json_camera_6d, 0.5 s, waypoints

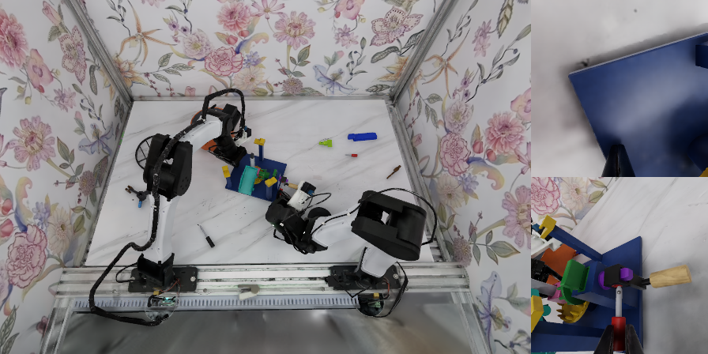R 53 57 933, -15 -58 80, 74 47 48, 10. L -107 -47 1042, 21 52 83, 82 37 -44, 0. Camera 903, 0 -50 -87
{"right": {"position": [0.053, 0.057, 0.933], "rotation": [0.657, -0.663, -0.361, 0.739, 0.471, 0.482], "gripper": 0.010}, "left": {"position": [-0.107, -0.047, 1.042], "rotation": [0.532, -0.771, 0.351, 0.820, 0.365, -0.441], "gripper": 0.000}}

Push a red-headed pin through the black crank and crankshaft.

{"right": {"position": [0.052, 0.050, 0.936], "rotation": [0.654, -0.669, -0.353, 0.740, 0.469, 0.483], "gripper": 0.000}, "left": {"position": [-0.108, -0.033, 1.069], "rotation": [0.534, -0.759, 0.371, 0.822, 0.365, -0.437], "gripper": 0.000}}
